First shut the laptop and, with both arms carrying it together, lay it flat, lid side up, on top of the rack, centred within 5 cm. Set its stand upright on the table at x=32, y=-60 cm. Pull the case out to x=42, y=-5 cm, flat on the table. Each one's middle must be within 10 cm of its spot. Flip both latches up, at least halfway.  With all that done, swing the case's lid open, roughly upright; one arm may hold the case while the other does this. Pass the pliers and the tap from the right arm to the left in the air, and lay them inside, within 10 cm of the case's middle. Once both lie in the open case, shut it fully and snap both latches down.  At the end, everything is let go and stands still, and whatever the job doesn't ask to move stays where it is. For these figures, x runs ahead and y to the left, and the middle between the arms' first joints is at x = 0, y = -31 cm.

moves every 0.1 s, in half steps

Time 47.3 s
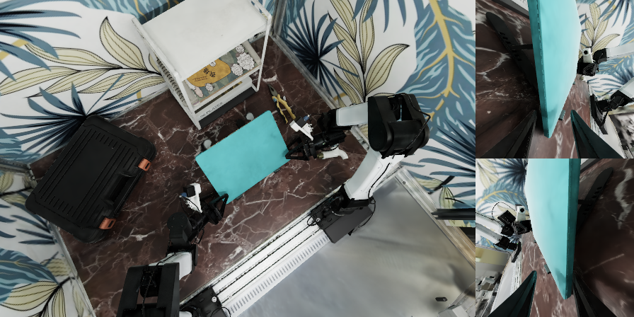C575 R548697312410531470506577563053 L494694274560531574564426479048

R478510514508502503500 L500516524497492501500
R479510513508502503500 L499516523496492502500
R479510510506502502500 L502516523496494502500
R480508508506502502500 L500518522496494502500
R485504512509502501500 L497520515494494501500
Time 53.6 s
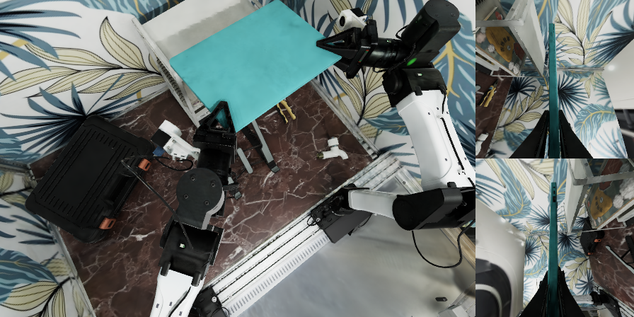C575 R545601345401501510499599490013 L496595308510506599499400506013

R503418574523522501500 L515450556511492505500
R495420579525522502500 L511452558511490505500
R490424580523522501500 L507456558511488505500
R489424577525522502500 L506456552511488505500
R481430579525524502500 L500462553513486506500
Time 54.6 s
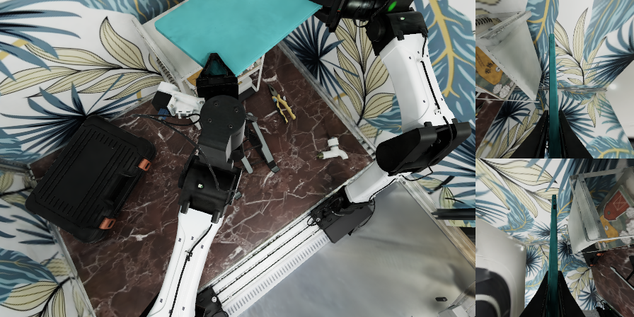C575 R535598373401503514501599489013 L491590329484508598498400508013

R452446557526520508500 L464484539514482507500
R447448554526520508500 L459486535516482508500
R450442546528518509500 L460482531516482508500
R447442546529518510500 L459486533518482509500
R447442546531518511500 L458488534519482508500
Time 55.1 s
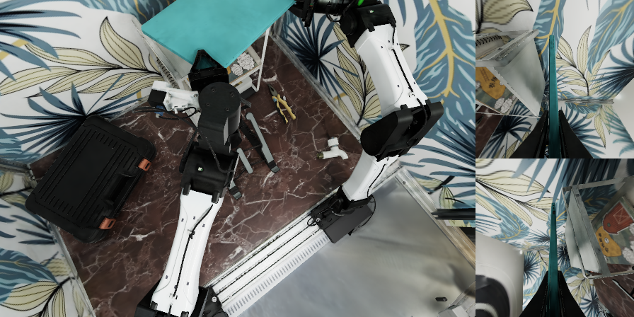C575 R523605382401505515503599486013 L483596335472509596499400509013

R451438541533516512500 L459486533520482509500
R449442543533516512500 L455490535520482509500
R454442539532516514500 L458492534520482509500
R459436535533516515500 L460488531522484510500
R473424525533516515500 L470476523522488510500
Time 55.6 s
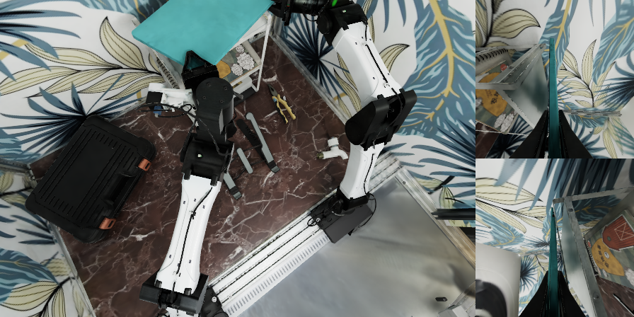C575 R513611390402505517503599487013 L476603340462508592499400509013

R478432522532514514500 L475480519520492509500
R481442518529512515500 L479486517518494509500
R479450520527512513500 L481494518516494508500
R479458520527512513500 L479498520516494508500
R479462520525512512500 L479500520513494509500
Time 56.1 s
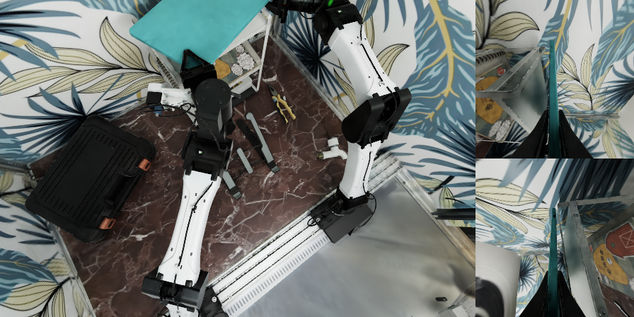C575 R512611392402503518501600491013 L474604342459505591499400505013

R477468520523512513500 L481502518512496508500
R477474520519512511500 L482504517509496508500
R477480520519512511500 L480506515509496508500
R474484521518512509500 L480510515507496507500
R475484519516510508500 L480508515506496509500
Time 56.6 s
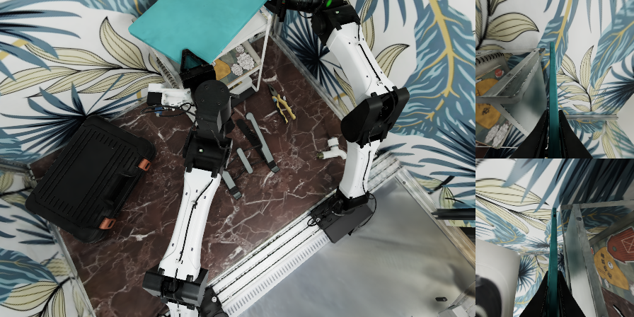C575 R511610393402501518500600494013 L473605343458502591499400502013

R476484518515510510500 L483506515506496509500
R476484518513510509500 L484506513504498508500
R477484516513510509500 L483504510504498508500
R477484516513510509500 L485504512504498508500
R477484516512510508500 L485504512504498508500
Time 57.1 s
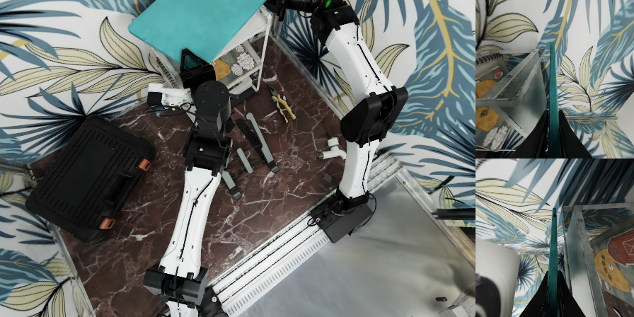C575 R511610394402500519499600496013 L473605343457501590500400501013

R478486514512510508500 L486504510503498507500
R483486510510508507500 L491502506
R486488507507508504500 L493502503
R488490507505506503500
R490490508505506503500
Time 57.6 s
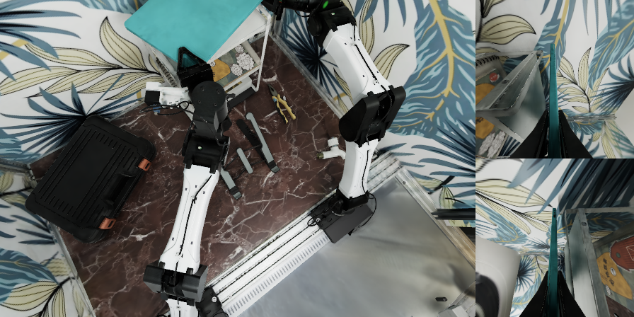C575 R510610394402498520498600498013 L471605344456498590502400499013

R491490506505506503500
R491490506505506503500
R489490505505506503500
R489490505505506503500
R491490506505506503500
R491490506505506503500
R489490505505506503500
R489490505505506503500
R491490506505506503500
R491490506505506503500
R489490505505506503514
R489490505505506503513
R489494505508504503509
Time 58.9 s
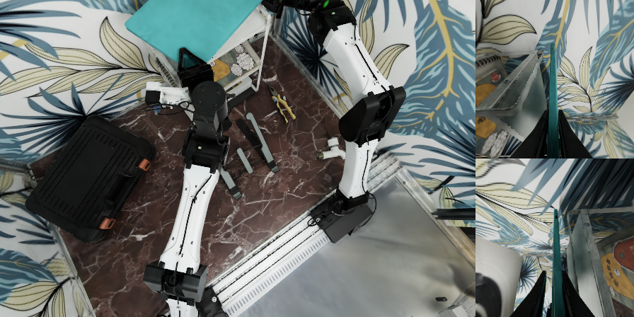C575 R510608395402497521496600496025 L472606345457499590503400500013

R489502502507504500500
R489502502510502499500
R489502502510502499500
R508502520510502499500
R530502537510502499500
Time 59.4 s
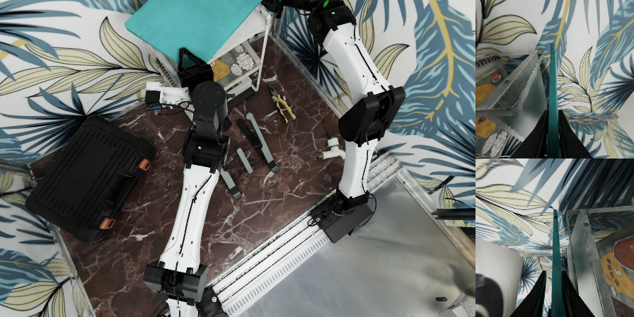C575 R509608395402497520496600495025 L471606345457499590503400500013

R551496542513502499500
R569494544513508499500
R580490546514514500500 L503498499
R586486541514514500500 L503498499
R590480539517516499500 L501496498
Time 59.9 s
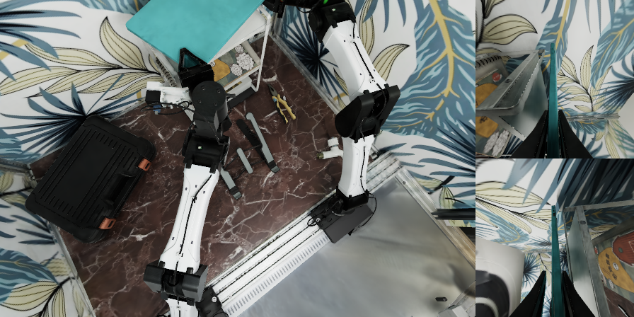C575 R510610395401498514496599491025 L472606345457500590503400501013

R593474538519516501500 L499494497
R592468535522518500500 L495492497
R592464535523520501500 L491490496
R594460536525522502500 L491490496
R593454534528522502500 L489488495504496498500
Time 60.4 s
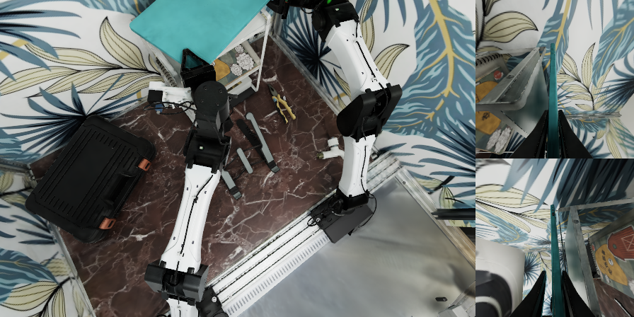C575 R513611395401498512497599489025 L473607345458501591504400502013

R599452532525522502500 L489488495506496499500
R599452532523522501500 L489488495506496499500
R595452530523522501500 L489488495504496498500
R591450530523524501500 L489486495504496498500
R583440524529522503500 L489484495507496497500
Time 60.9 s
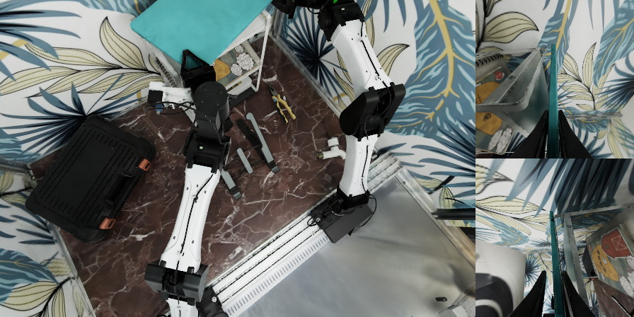C575 R519613398401499515497599487026 L473608345458501591504400503013

R563438513529518503500 L492484494507496497500
R550436505529514503500 L493484496505498496500
R537438498529510503500 L496486495505498496500
R528450497523508501500 L498486496
R516476501514506500500 L498486496
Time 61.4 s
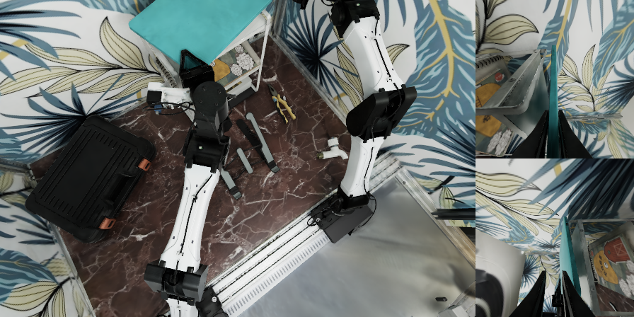C575 R526604399402495521495600500026 L472608345457501590504400502013

R504502505 L498486496
R497516508 L499486497
R497520508 L501486498
R497518505494500498500 L504486498
R497516505494498498500 L506486499
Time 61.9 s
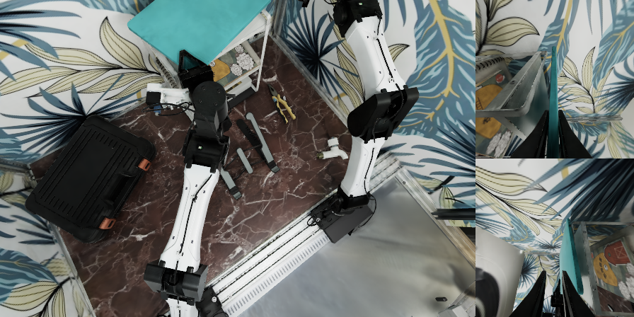C575 R526603399403495522495600503026 L471608345456501590503400502013

R497516505494498498500 L506486499
R497514505 L506486499
R497512505 L506488499
R498508503 L506490499
R499506504 L504490501
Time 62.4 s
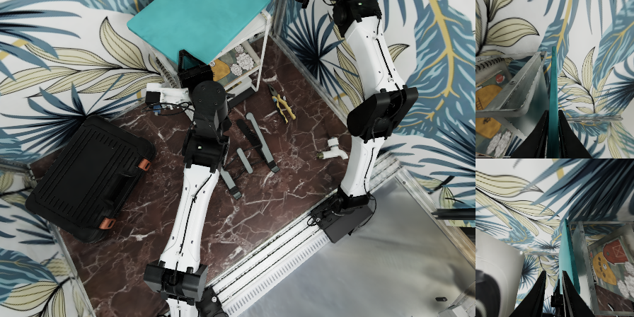C575 R526604399402496522496600500026 L471607345456501590503400503013

R499504502 L504490501
L504490501
L504490501
L504490501
L504490501
L504490501
L504490501
R507506486505502496500 L501502506504502498490
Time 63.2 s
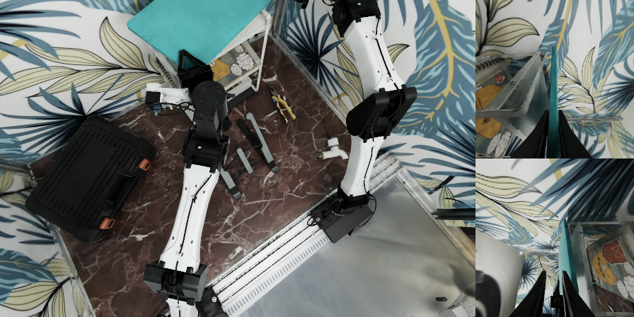C575 R526605400402496522496600500026 L471607345456501590503400503013

R516514472508502488500 L499514512502502497490
R523520458511502483500 L496526517
R530500445517502482500 L496536521499502494490
R533486433522502481500 L494540523499502494490
R529484428524502482500 L496544524
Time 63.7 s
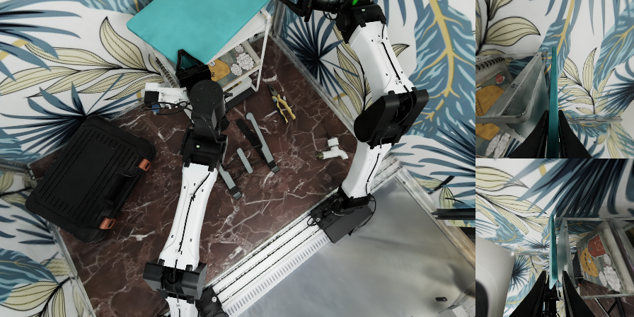C575 R529612395403506523506600503026 L470608346456501590502400502013

R523498426521500480500 L499540519498502496525
R521510430518502481500 L502538516497502498525
R516518433516502480500 L504536515497502498519
R515522435514502478500 L510542514493502500500
R510518435514502478500 L516546501493502500500
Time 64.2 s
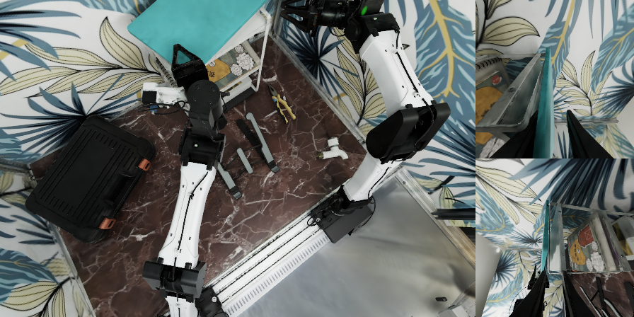C575 R532616384404515523518598512026 L468608346456499590500400499037

R507520432514502478500 L524550490492502502500
R505522431514502478500 L533554469490502501500
R499522430514502478500 L542550449487504501500
R494522431514502478506 L548550439486506503500
R492524432513502477506 L551556438483506503500
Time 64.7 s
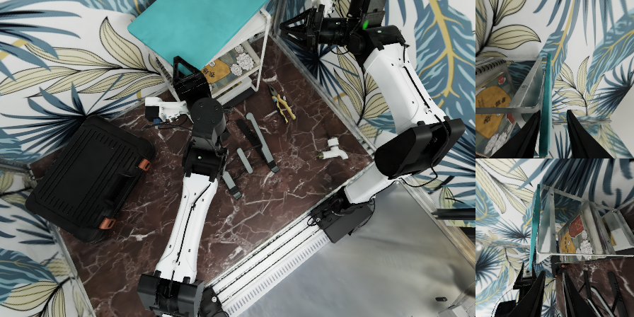C575 R532622373406525524530593519029 L469609338452496588498400494037

R492522440513502477500 L560570436482508505500
R495522443512502479500 L568574430479510505500
R498520453509502482500 L566576441478512507500
R500520457508502484500 L558578438474518514500
R500520457508502484500 L552586434468522519500
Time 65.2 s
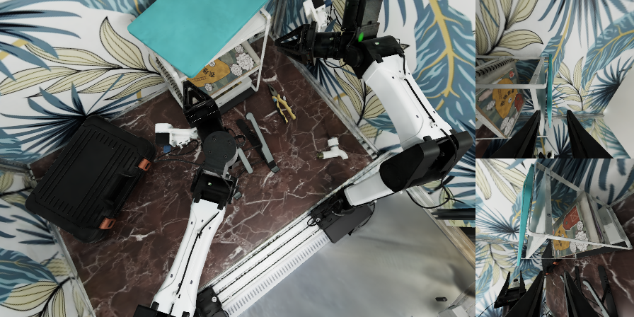C575 R530626365410534526540588524031 L475611323453495588498400493037

R500520454507502483500 L550596425463526523500
R500512461506502487500 L550584451467524521500
R499514458507500486500 L542586459462532528500
R497522450507500483500 L533600462455538535500
R497530440507500478505 L521616458445544543500
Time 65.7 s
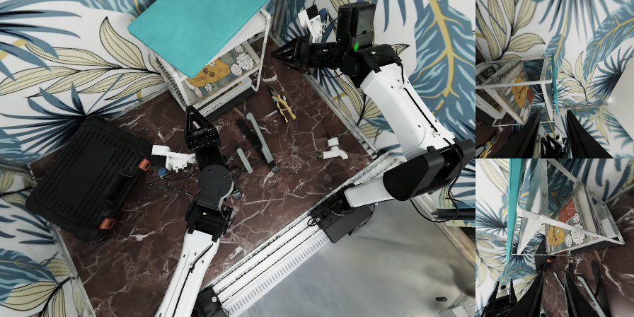C575 R529630359413541526548583528032 L476613311461497592508400500037

R496532435508500477505 L513612463442548543500
R498530438511500476500 L508616470439550544500
R501532441509500475500 L515630471437554544500
R502536443509500475500 L519644472432558544500
R506526458505502482500 L532642481439548534500
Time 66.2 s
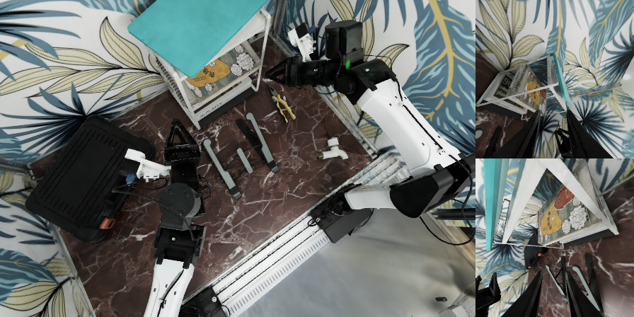C575 R526636349418551526557575534036 L468615304476504597530405511037

R506528458505502482500 L531642475439548534500
R506528456508502481505 L527646470437550533500
R502534443507500478505 L518652462434552538500
R502534439508500477500 L506650458434552538500
R508522460507502483500 L525640466441544528500
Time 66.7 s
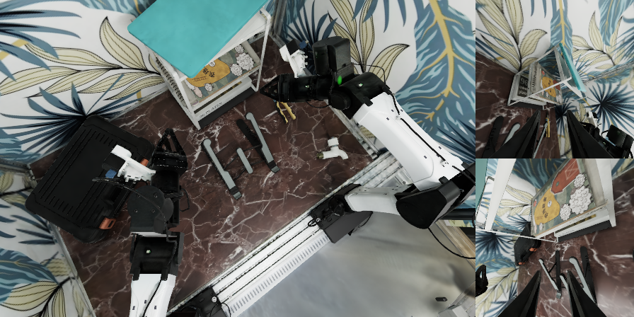C575 R524641341424559526564566538040 L463621301490517598551416520037

R510526461507504483500 L528644466439546526500
R508530460508504481500 L520642463439548526505
R504536447508500477500 L506638458437550530505
R503534445510500478505 L493628457437550530500
R508534448511502476505 L497626457437554530500
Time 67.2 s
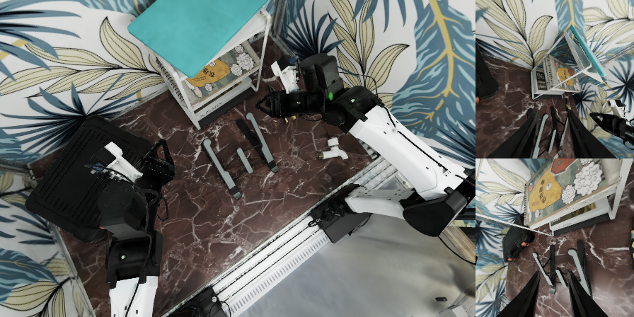C575 R522646332430566527570557543044 L455629297499534594571434525041

R511538447509504475505 L497636457436558527500
R512538450509504475500 L495648453433558525500
R514540454509504475500 L492648447432558522500
R516540455508504477500 L492638444434560519500
R516540455508504477500 L491630438437560518500
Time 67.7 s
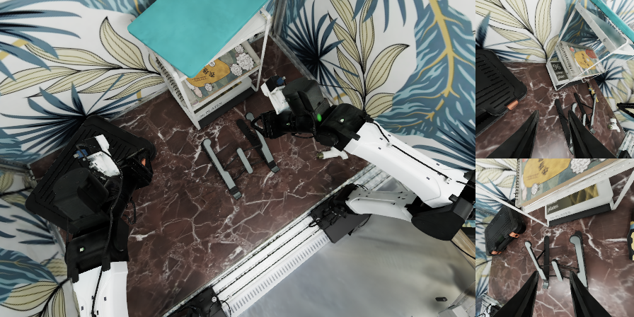C575 R520653322439574528575544549047 L442638294505554584589459521041

R514538454508504477500 L491628434439560515500
R515538452508506477500 L495630429438560514500
R516538455508506477500 L497628426438558509500
R522528471507510483500 L520614434447548500500
R523524477506510484500 L527608434450544495500
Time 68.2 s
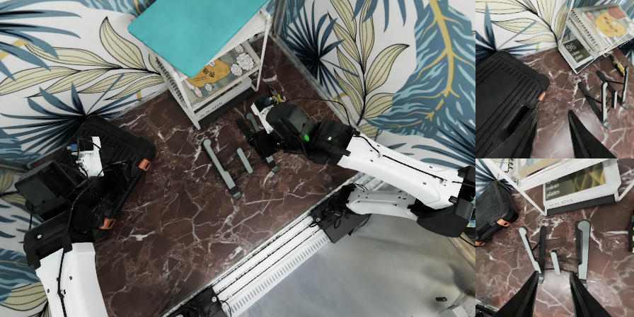C575 R518658313447580530578531554047 L429648289507571570598483507041

R522524478506510484500 L531602436451542494500
R519526472506508484500 L523596441454538493500
R521524480503508488500 L530590445457530488500
R523526487502510487500 L535588444458526487500
R523524491501510488500 L538582446460524485500
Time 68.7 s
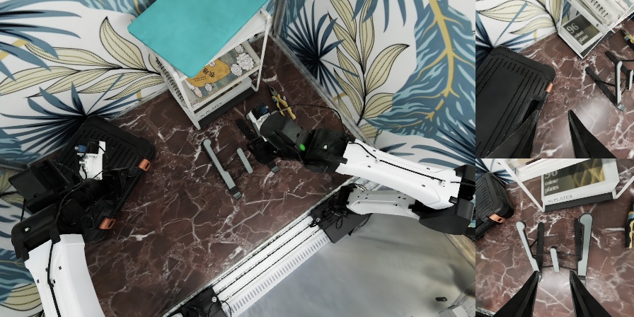C575 R518660310452582532580525555047 L425653285508579561600494495041

R519524486501508488500 L533578450462522484500
R517526485501508488500 L533578450462520482500
R519526486501508488500 L535578451463518480500
R519526489502508489500 L540576452463518480500
R521526490502508489500 L540574452463518480500
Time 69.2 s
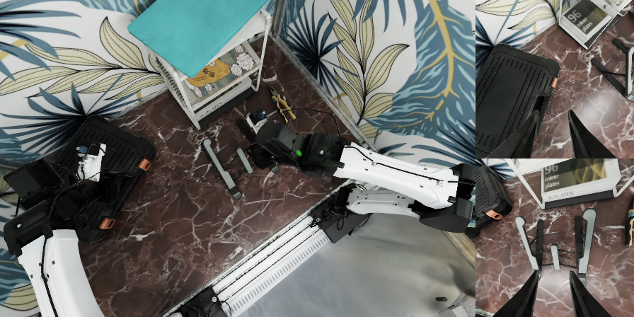C575 R517661307454583533580522556047 L421655283507583556599499489041

R520526492501508488500 L541572453464516478500
R521522495501508491500 L546568456468514476500
R521520497500508493500 L551568457469510474500
R520516499499508494500 L554564459470510473500
R520516499499508494500 L556564460470508473500
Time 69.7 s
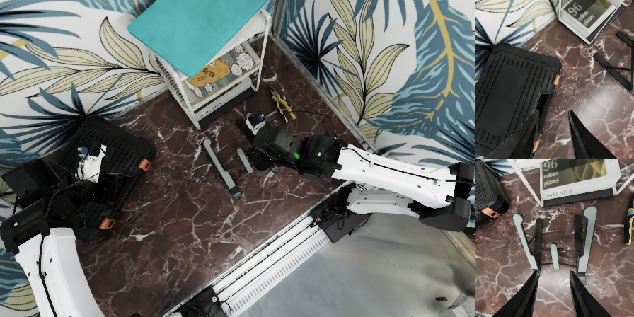C575 R517663306456583534581520556047 L420656283506584554599502486041

R520516499499506494500 L556564460471508471500
R518512498501506496500 L554564462471508471500
R511504498 L552560462473506472500
R506496499 L547550466475506476500
R502492501 L536530471483504482500
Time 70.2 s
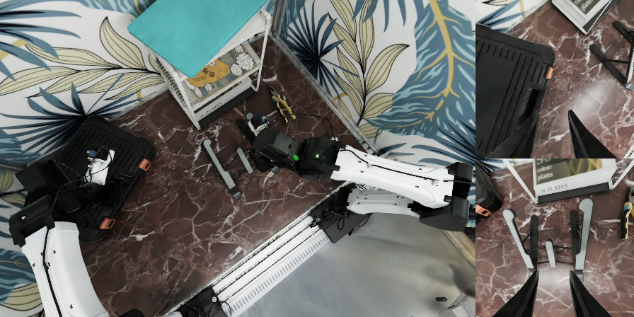C575 R520665306460585535583518553047 L423663279514588546599492485041

R502494501 L526510479489502488500
R500496500 L519502486494502494500
L510498492
L504496498
L500494500
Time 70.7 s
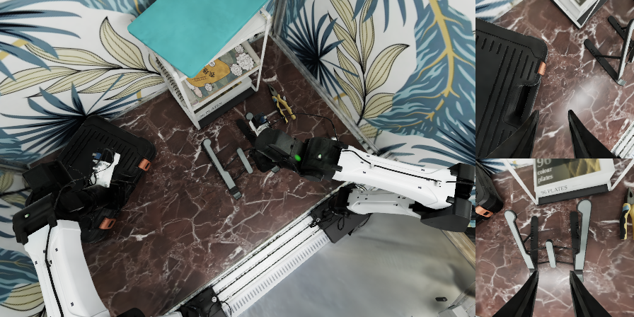C575 R520664306459584535583518553047 L426664277519589542598487484041

L499494502
L499494502
L497494501
L497494501
L497494501
L497494501
L497494501
L496494502
L496494502
L496496502
L496498502
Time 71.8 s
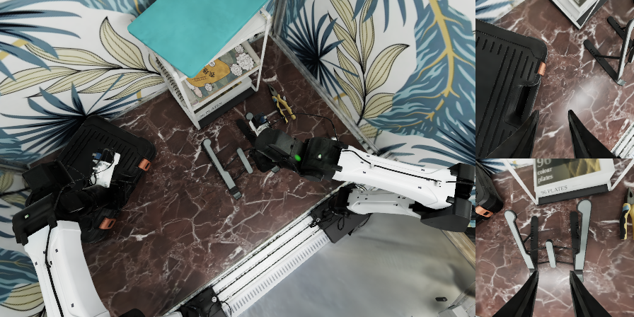C575 R520664306459584535583518553047 L426664277518589542598487484041

hold
hold
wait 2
R491524496502498494500 L477520492493510507500
R484548492503498488500 L458542484486522514500
R484550492504498486500 L458544484483522515500
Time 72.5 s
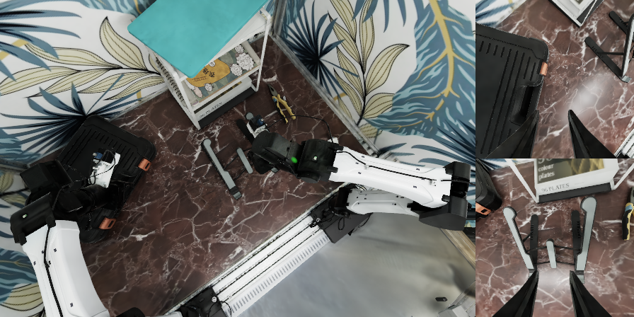C575 R518668305461585535582515555047 L424664277516590541597493478041

R484560494506500484500 L450566478476526515500
R482558498507502486500 L445578470472530517500
R483546501508502488500 L455566474476528515500
R482554502506502487500 L455572474476528515500
R484556506507502490500 L456578475476528515500
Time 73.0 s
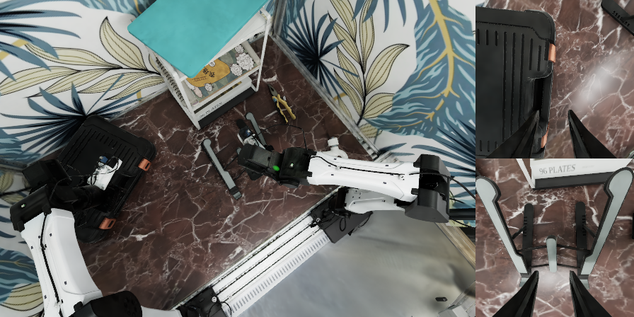C575 R515678303469588536582506557047 L415674274511595529593500464041

R482560512507502490500 L463590483478524512500
R483562515506502492500 L472602488480518508500
R481552521505502496500 L484604499487510506500
R482546524 L495608504490506501500
R483540525 L500602507491502499500
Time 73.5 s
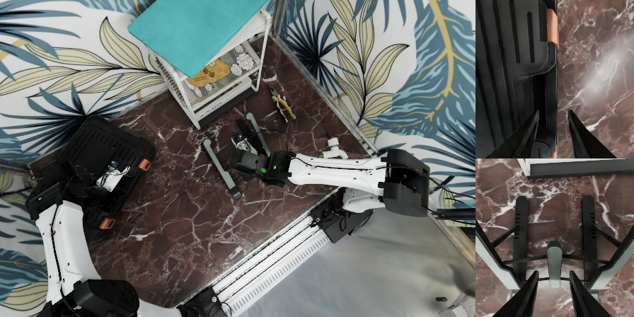C575 R512689305472589537583502556047 L411688273508597521590502456041

R485540526 L501596510494502498500
R491528520 L503572507
R497518515 L505550503
R499508509501500498495 L504536501495500497495
R502506508501500498495 L505532496493500496495
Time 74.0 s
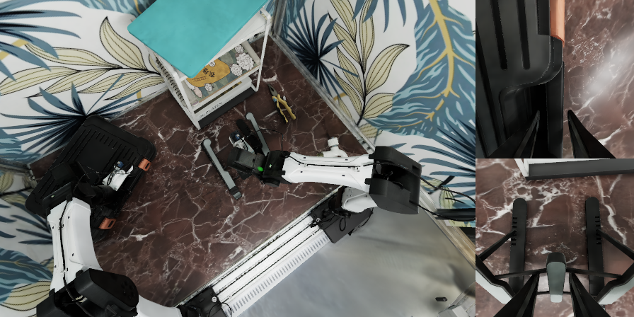C575 R510692307471588538583503556044 L410695275506597523589505456038

R504508508502500497494 L507532493492500494494
R506508506501500496494 L508534491490500493494
R504508505501500496494 L508530491492500494494
R505506503501500496494 L507520493493500496494
R502504501501500498494 L505506496497500498494
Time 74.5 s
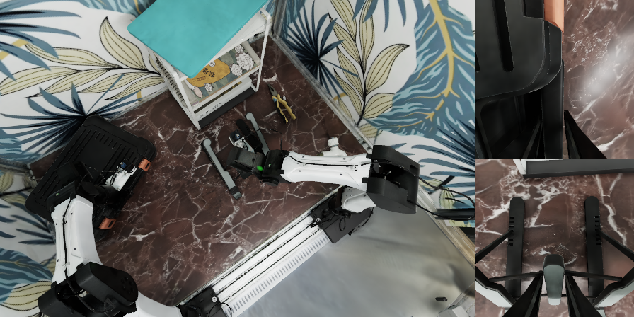C575 R510694307472588538583502556033 L411699274508598520589501455028

R502500501501500498494 L502500497498500499494
R502498501500500500494 L502500497498500499494
R500500500500500500494 L501500498500500500494
R500500500500500500494 L501500498500500500494
R500500500500500500494 L501500498500500500494
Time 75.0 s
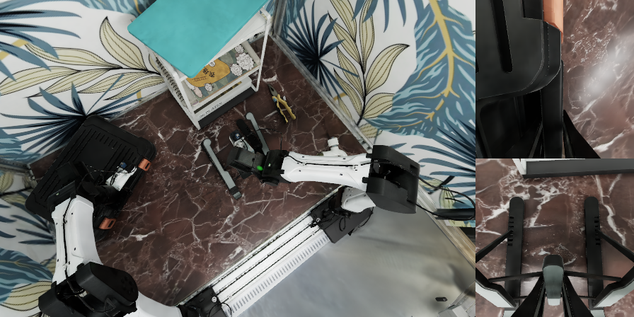C575 R510694307472588538583501556023 L411699274508598520589501455022

R500500500500500500494 L501500498500500500495
R500500500500500500494 L499500497500500500507
R500500500500500500495
R500500500500500500495
R505472496500504500507 L499492497
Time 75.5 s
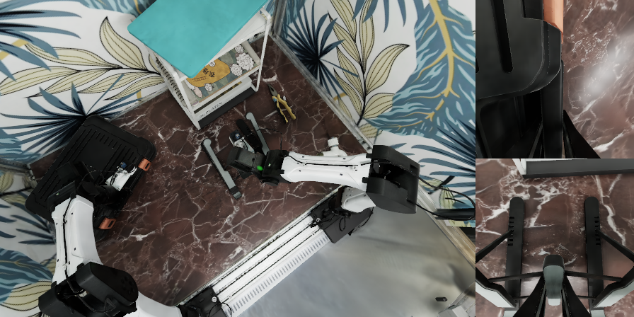C575 R510693308472588538583501556021 L411699274508598520589501455022

R510446492500508500500 L499482494
R517422490500514500500 L498482496
R520402492501520503500 L498484496
R518402495503526507500 L499484497
R522412500504530508500 L499484497
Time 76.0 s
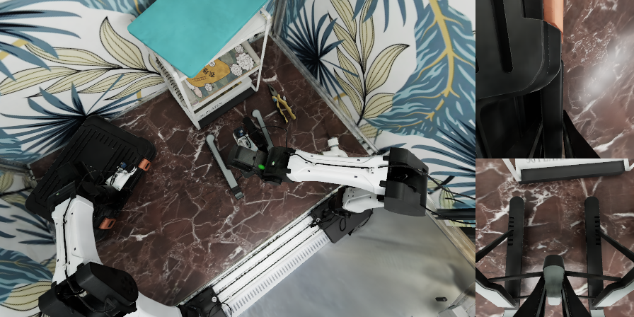C575 R514684306478589539587499549021 L411699274508598520589501455022

R533438505506538506500 L512484496500496500500
R542454509504544505500 L523484494500494500500
R544462513506550506500 L538486494500490500500
R541460518506552509500 L549484495498488499500
R539460521507554512500 L563486496498486499500
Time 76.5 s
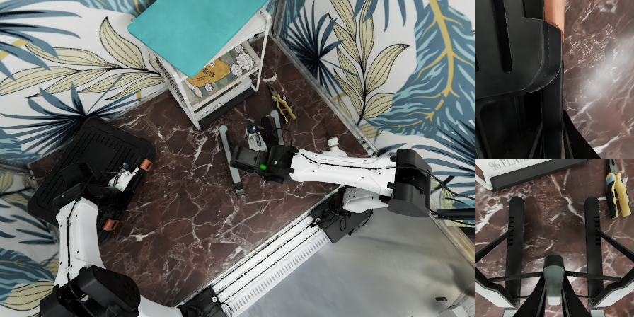C575 R522682307491590543596497527021 L414699273506598520591503459022

R540460522508554510500 L569486498499484497500
R543464522508556510500 L578486499499482497500
R547464524509556508500 L581486501501482496500
R549468523509556508500 L583488502501480496500
R549470523508556506500 L584488504503480495500
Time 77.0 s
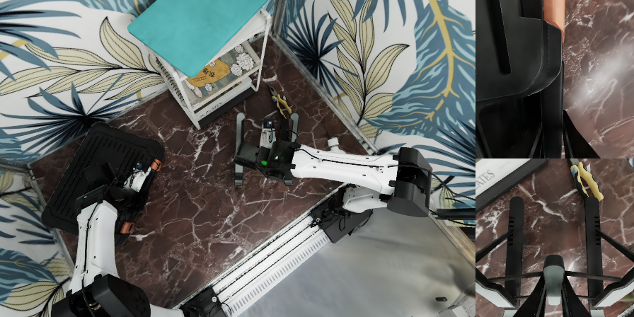C575 R530681309502589545600499497021 L426699272503598519595503469022

R546478521509552504500 L586488505503478495500
R543486519508550503500 L585488506503476495500
R533510515507540500500 L584488508503476495500
R524530511507534500500 L584488508505476496500
R516546508507524500500 L582488507506476494500
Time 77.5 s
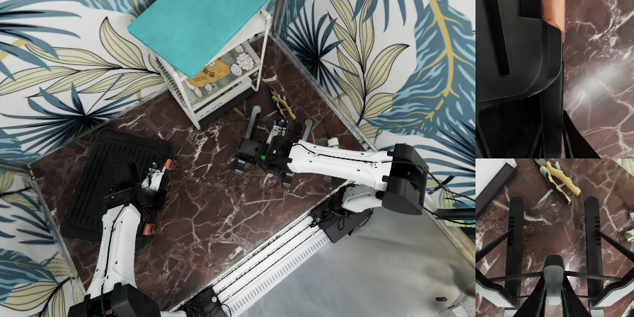C575 R536684311512589544596500472021 L439699272500598519598504481022

R513556506507520500500 L582490507506476494500
R510538507507514500500 L562488508506480494500
R503526509508510503500 L555490508505482496500
R501516510508506503500 L549490509505484496500
R503516509506506502500 L549490506505484496500
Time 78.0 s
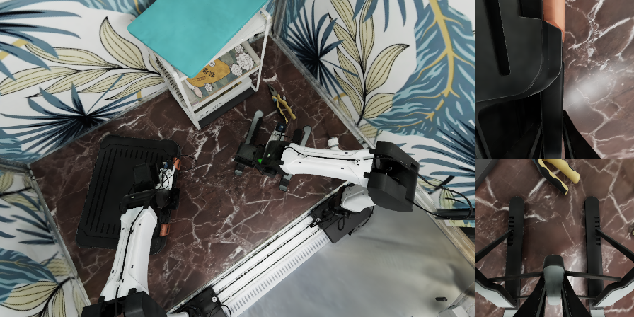C575 R536692310514589543595501467021 L449699273498598519600503492022

R506514509506504499500 L544490506503488495500
R507506507506504499500 L543490505503492495500
R509500504504504498500 L538490504503492495500
R508500503 L538490504505494496500
R508498503 L539490502505494496500
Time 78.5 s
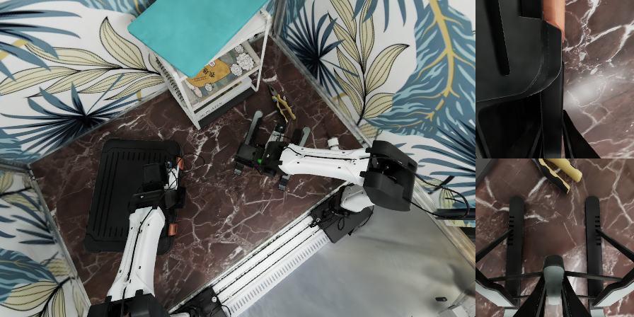C575 R536694311514589544594502467021 L453699273497598519600504498022

R508498503 L539490502503494495500
R509500501 L539490502503494495500
R508500503 L532490502503496495500
R508500503 L527490503
R506500502 L522490503
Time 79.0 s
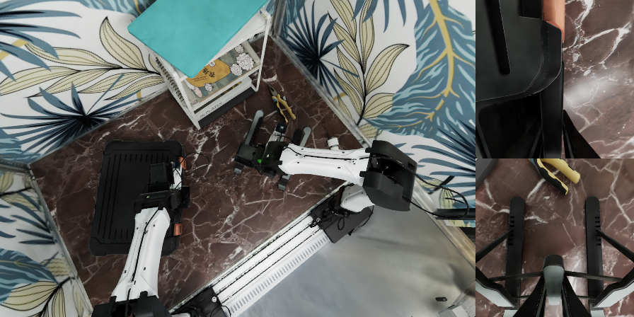C575 R536694311514588545594502466021 L456699273496598519600504501022

R504500501 L521490502
R504500501 L521490502
L521490502
L519490503
L514490504
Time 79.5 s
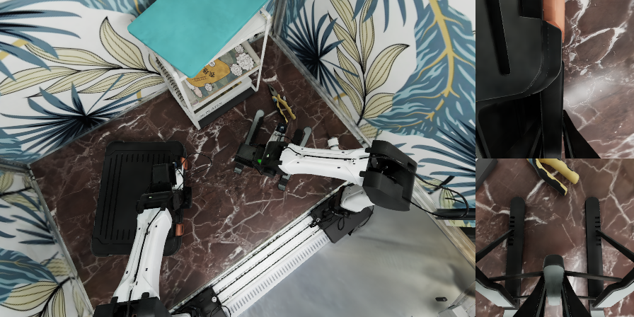C575 R537694312515588545594502465021 L458699273497598519600503502022

L508492506
L504492505
L504492505
L504492505
L504492505
L502492504
L499492504
